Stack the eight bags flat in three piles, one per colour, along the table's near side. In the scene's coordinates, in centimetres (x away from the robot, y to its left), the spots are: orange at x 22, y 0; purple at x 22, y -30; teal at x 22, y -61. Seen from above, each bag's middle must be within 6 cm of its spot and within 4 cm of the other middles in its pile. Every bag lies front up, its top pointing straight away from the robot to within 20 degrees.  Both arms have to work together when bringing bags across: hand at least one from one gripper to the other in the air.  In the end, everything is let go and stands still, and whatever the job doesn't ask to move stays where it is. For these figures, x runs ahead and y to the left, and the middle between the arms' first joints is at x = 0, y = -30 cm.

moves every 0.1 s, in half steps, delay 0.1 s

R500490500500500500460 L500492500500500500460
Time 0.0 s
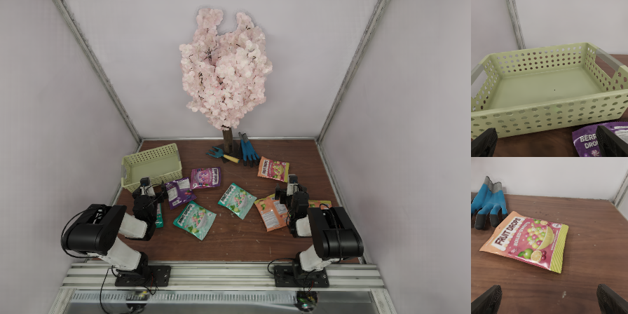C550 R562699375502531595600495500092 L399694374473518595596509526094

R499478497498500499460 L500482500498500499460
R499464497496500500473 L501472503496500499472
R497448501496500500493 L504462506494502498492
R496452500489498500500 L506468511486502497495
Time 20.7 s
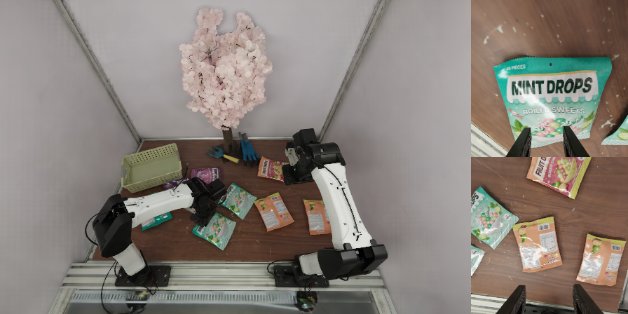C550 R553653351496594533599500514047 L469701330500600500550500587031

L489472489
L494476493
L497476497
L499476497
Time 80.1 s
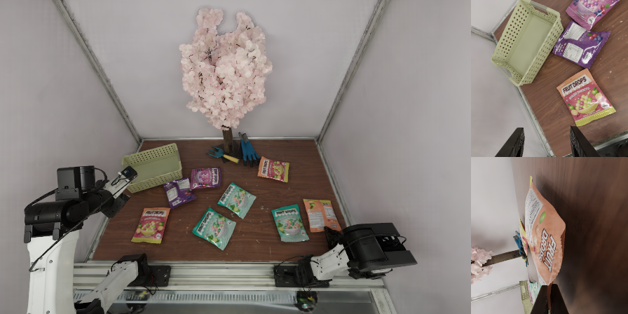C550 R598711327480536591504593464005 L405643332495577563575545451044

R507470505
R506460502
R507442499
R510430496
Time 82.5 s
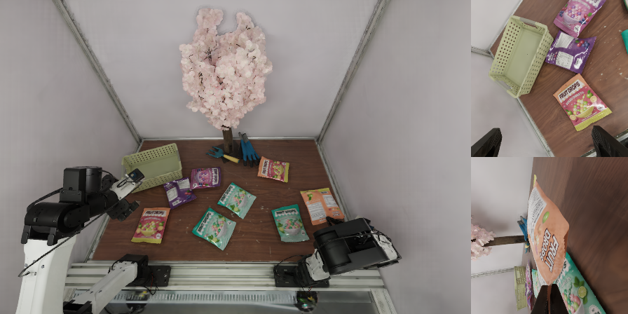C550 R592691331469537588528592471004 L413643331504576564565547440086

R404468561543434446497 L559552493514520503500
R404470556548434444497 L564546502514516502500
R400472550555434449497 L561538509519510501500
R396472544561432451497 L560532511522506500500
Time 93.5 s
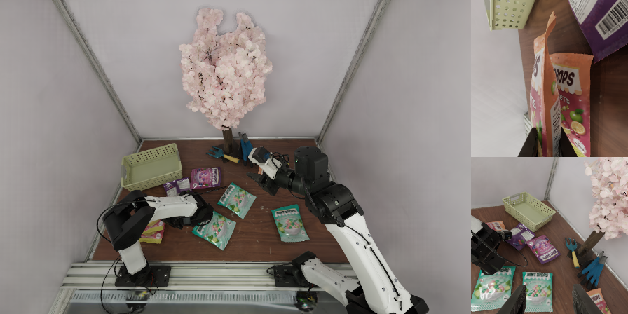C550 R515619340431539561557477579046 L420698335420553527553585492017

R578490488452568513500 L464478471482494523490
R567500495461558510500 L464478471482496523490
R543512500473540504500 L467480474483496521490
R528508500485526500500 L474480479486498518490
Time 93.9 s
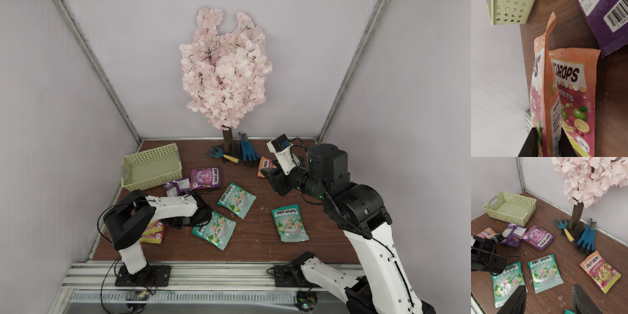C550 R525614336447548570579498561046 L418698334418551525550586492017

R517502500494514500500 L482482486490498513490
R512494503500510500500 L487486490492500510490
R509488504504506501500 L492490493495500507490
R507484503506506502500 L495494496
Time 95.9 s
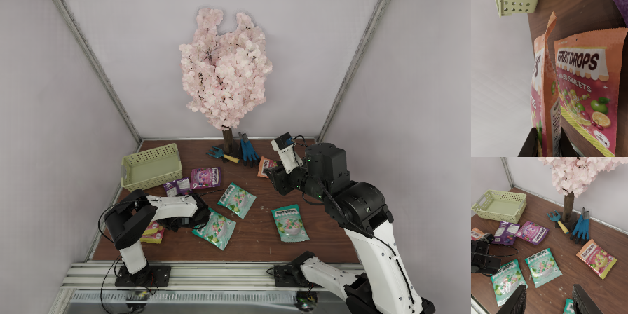C550 R528614337453551572584501554046 L415696331414546521544589487017

L481538499503512510490
L494536509507510503490
L510536517510508497490
L512540513508506497490
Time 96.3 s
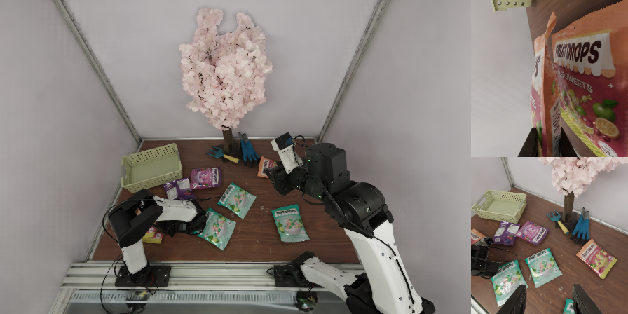C550 R528614337453551572584501554046 L411701329412541523538591485017

L511536511505504498507
L510530508505504498500
L510522508506504496500
L510520508506504496500
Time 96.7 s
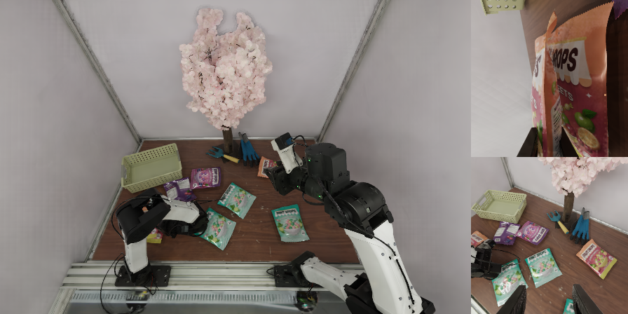C550 R528614337453551572584501554046 L411705329412540524538591485018

L508516507506504496514
L508512507506502496500
L506510507505502493500
L503506508504502495494
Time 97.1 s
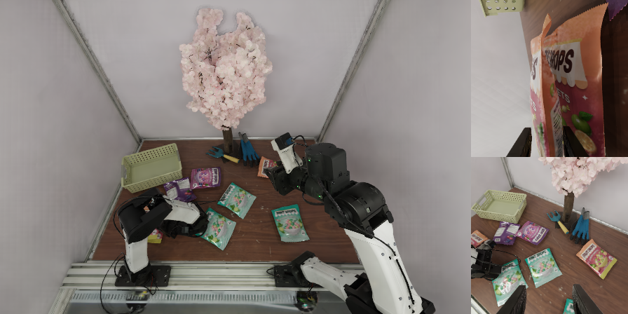C550 R528614337453551572584501554046 L411706330412540525537592485031

L506504507504502495506
L509500506504502495508
L525500502504502495507
L538500496504502495500
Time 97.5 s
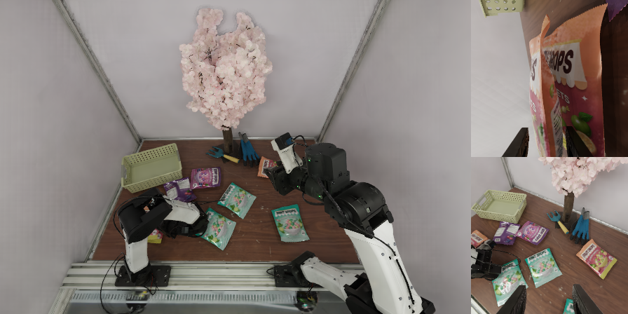C550 R528614337453551572584501554046 L411706330412540525537592485036

L556502490
L564504480
L556494477499494497500
L546484476499492497500
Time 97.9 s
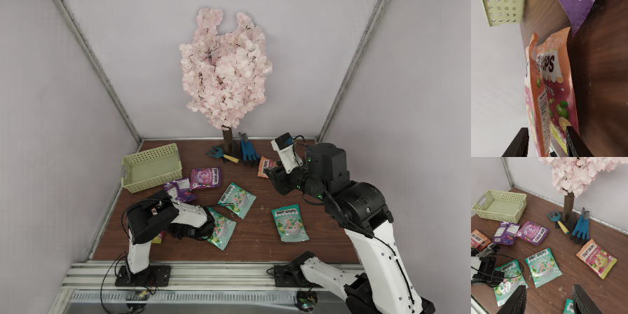C550 R528614337453551572584501554046 L420706329414540530538592486036

L530458478501490492505
L521436480503490488505
L516420483513492468506
L514410486525494450500
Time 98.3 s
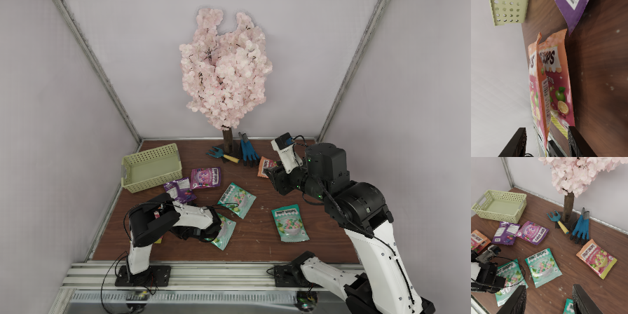C550 R528614337453551572584501554046 L425702328415543530542590489041

L507422488523496453500
L502442490516496465500
L501470492505496483500
L503486493499496491500
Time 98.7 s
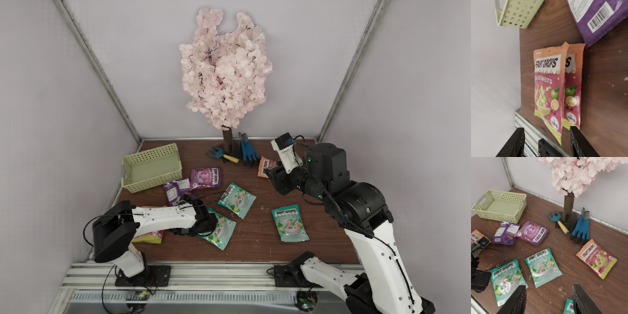C550 R528614337453551572584501554046 L427691327426557536561579500043

L505492493498498495500
L505492493498498495500
L504490495498498495500
L504490495
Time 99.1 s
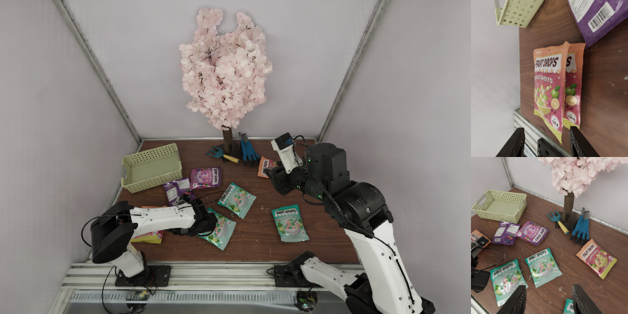C550 R528614337453551572584501554046 L427690327427558536562578501043

L502490494
L500492496
L498494495
L495496496
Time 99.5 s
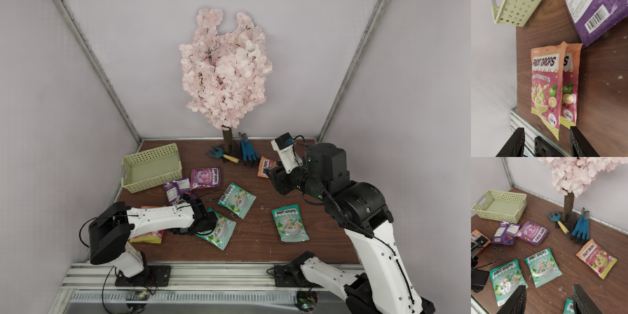C550 R528614337453551572584501554046 L428690327428560535565576502043

L494494498
L494494498
L494494498
L494494498
L494494498
L494494498
L494494498
L494496498
L493496497
L493496497
L494496498
L494496498
L494496498
L493496497
L493496497
R503490499 L511488504499510497500
R504478500498502499500 L528480511500520489500
R530488495491510494500 L542480515497544490500
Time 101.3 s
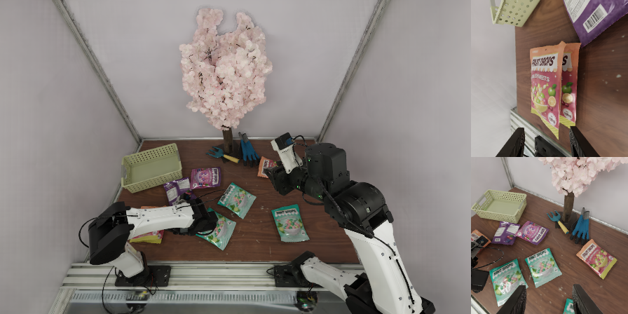C550 R528614337453551572584501554046 L428689327430561536566575499043

R553506491485520490500 L552484515495562491500
R577556481474528485500 L559500513494582500500
R589588471468532483500 L568518514493592501500
R595606463467536485500 L587532515501600496500
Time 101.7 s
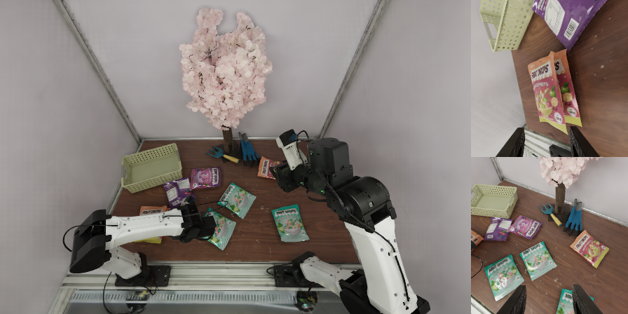C550 R534616338462559571589501546046 L431685325442564551560576473043

R593610457469536485500 L606534515508604486500
R583598465472536489500 L624530509517604479500
R577586475476534490500 L639522502522604472500
R558568485481528494500 L649510493523600475500
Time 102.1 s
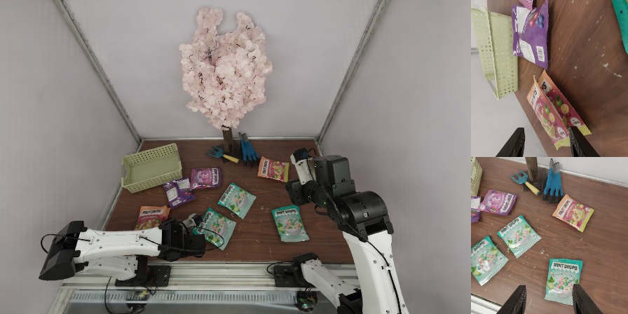C550 R548633333480572567596501527046 L437689323471564571532576444043

R544556487484520496500 L653498484524596477500
R523532490490510498500 L650486474526592483500
R514512493496504499500 L645480466529590488500
R505500493 L634482461529580488500
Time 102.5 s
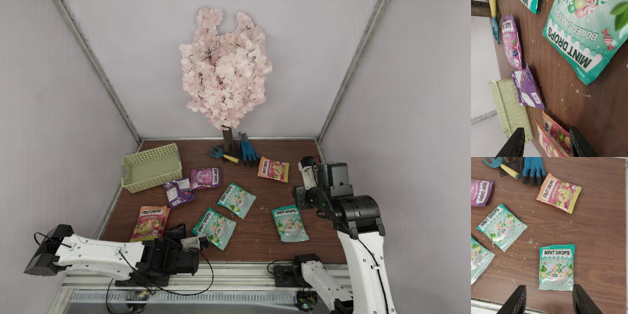C550 R554642332489578562599501516046 L449692319508561579496579439043

R503500493 L624484459527570487500
R503500493 L605494469523550481500
R503500493 L589502478515534474500
R502502494 L576492488509518467500
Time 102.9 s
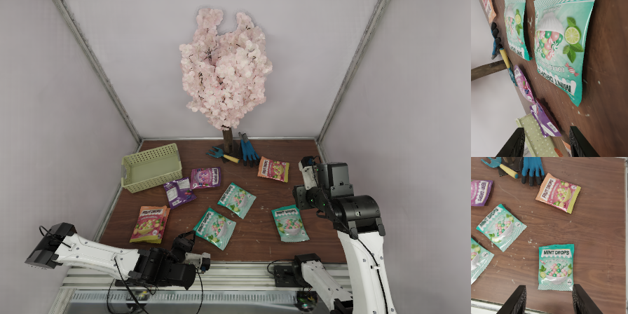C550 R555642332490578562599501515046 L458695313529556578465582454043

R500502494 L568480491502508462500
R500502496 L566470492499502459500
L561470494499500459500
L559472493499500461500
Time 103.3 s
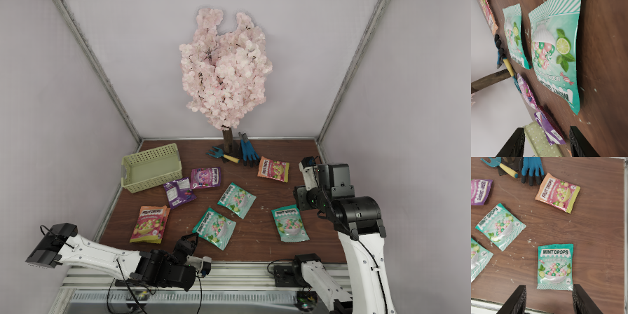C550 R555642331490578562599500516046 L460697313533554577461582459043

L556472495499498461500
L552474493496498462500
L548474493496498462500
L545476495495498464500
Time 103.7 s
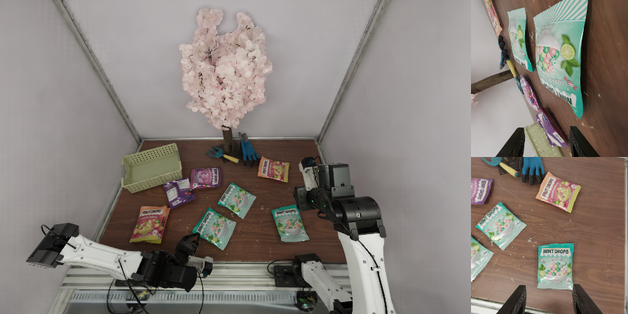C550 R555642331490578562599500516046 L462696313535552578463584460043

L539478494496498468500
L535482494496500473500
L527486496496500477500
L523488496497500481500
